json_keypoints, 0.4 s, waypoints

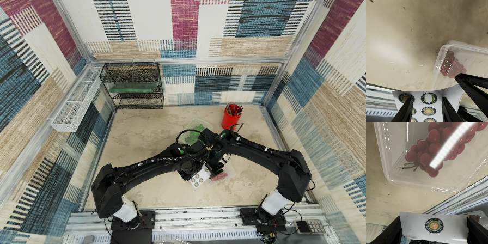R 186 -47 127, -18 28 -94, -82 -58 -1, 75. L 173 15 142, 11 -25 -96, 56 -79 27, 36. Camera -111 61 879, 63 0 -78, -3 -100 -2
{"right": {"points": [207.7, -80.6, 239.7, 224.6, -19.2, 127.4, 146.7, -74.2, 126.1]}, "left": {"points": [159.4, 45.6, 257.3, 188.4, -7.0, 149.7, 157.0, 37.3, 134.4]}}

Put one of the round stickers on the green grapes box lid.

{"right": {"points": [208.0, -80.9, 239.7, 221.4, -22.9, 127.0, 151.5, -71.9, 125.9]}, "left": {"points": [159.7, 41.1, 241.9, 188.2, -10.7, 133.8, 157.0, 33.3, 118.9]}}
